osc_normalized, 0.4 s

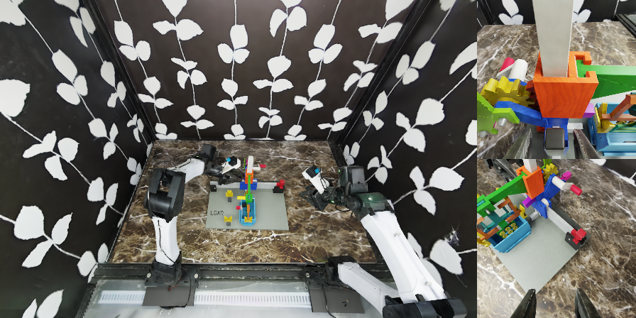R 250 -199 233, 50 53 -68, 71 -70 -2, 33. L 383 55 130, -1 -91 -41, -100 1 0, 37. Camera -124 59 883, 63 0 -77, 1 -100 1

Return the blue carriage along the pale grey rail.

[0.000, 0.000, 0.000, 0.000, 0.000, 0.000, 0.26, 0.000, 0.000, -0.001, -0.001, -0.018, 0.002, 0.30]
